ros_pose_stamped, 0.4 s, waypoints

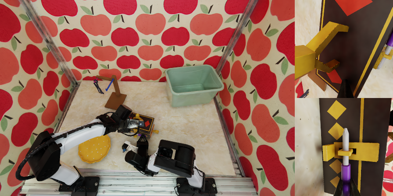R 249 -21 51, 97 1 -26, 26 -7 96, 12. L 314 63 116, 50 -21 -84, -86 0 -51, 0. Camera -87 -64 885, 61 2 -79, 1 -100 -1
right_pose: {position: {x: 0.2486, y: -0.0207, z: 0.0506}, orientation: {x: 0.578, y: 0.543, z: 0.449, w: 0.412}}
right_gripper: {position: 0.0122}
left_pose: {position: {x: 0.3137, y: 0.0633, z: 0.1155}, orientation: {x: -0.658, y: 0.699, z: -0.257, w: 0.113}}
left_gripper: {position: 0.0000}

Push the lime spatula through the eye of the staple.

right_pose: {position: {x: 0.2497, y: -0.0114, z: 0.0489}, orientation: {x: 0.580, y: 0.538, z: 0.446, w: 0.418}}
right_gripper: {position: 0.0000}
left_pose: {position: {x: 0.3098, y: 0.0679, z: 0.1087}, orientation: {x: -0.660, y: 0.703, z: -0.241, w: 0.110}}
